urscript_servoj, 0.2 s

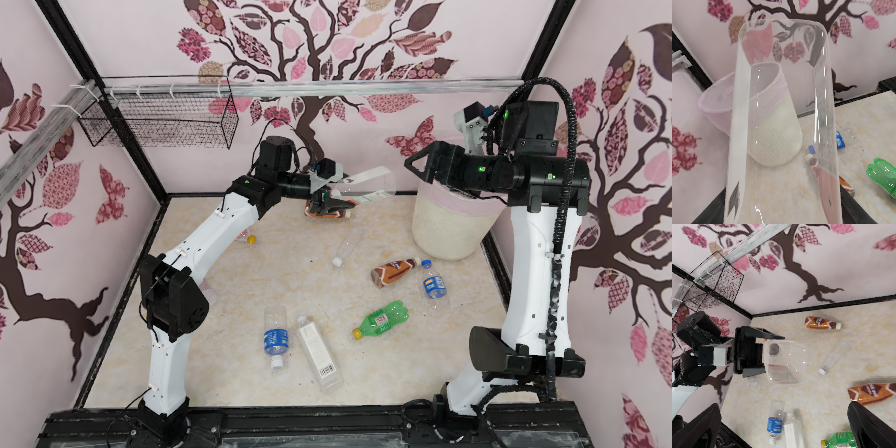R joints -6 95 136 -82 -40 13, 350 -236 474, 65 57 -49, 25 -78 -58, 88. L joints -29 124 124 -24 56 41, 425 -95 342, 4 -97 -23, -94 4 -35, 57. Camera -115 -58 887, 63 -1 -77, -2 -100 -1
servoj([-0.1086, 1.6532, 2.3745, -1.4230, -0.6934, 0.2306]) # right
rq_move(3) # right
servoj([-0.5110, 2.1635, 2.1638, -0.4182, 0.9838, 0.7101]) # left
rq_move(92) # left

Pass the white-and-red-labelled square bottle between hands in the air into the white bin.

servoj([-0.0964, 1.6454, 2.3565, -1.4353, -0.7205, 0.2400]) # right
rq_move(1) # right
servoj([-0.5371, 2.1935, 2.2066, -0.2695, 1.0057, 0.6462]) # left
rq_move(136) # left
